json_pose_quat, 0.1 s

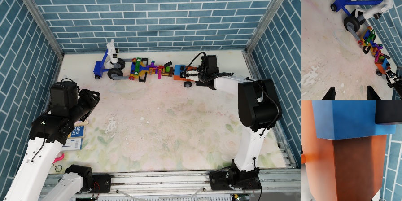R 521 -229 55, 71 1 -70, 70 -7 71, 32. L 274 247 234, 75 -17 -64, 43 -60 67, 42. Camera -100 31 833, 51 0 -86, -2 -100 -1
{"right": {"position": [0.521, -0.229, 0.055], "rotation": [0.259, 0.674, 0.631, 0.284], "gripper": 0.032}, "left": {"position": [0.274, 0.247, 0.234], "rotation": [0.255, 0.827, 0.366, 0.342], "gripper": 0.042}}

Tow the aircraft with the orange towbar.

{"right": {"position": [0.519, -0.247, 0.054], "gripper": 0.018}, "left": {"gripper": 0.043}}
